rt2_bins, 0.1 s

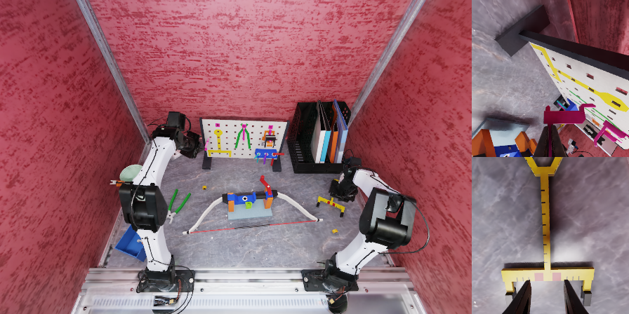R 327 -421 52, 13 -8 -99, -47 -88 1, 32. L 478 200 224, 46 -46 -76, 67 -38 64, 5. Camera -111 64 879, 63 -2 -77, -1 -100 2

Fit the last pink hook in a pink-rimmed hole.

0 128 128 128 128 128 128 172 128 122 136 114 132 131 255
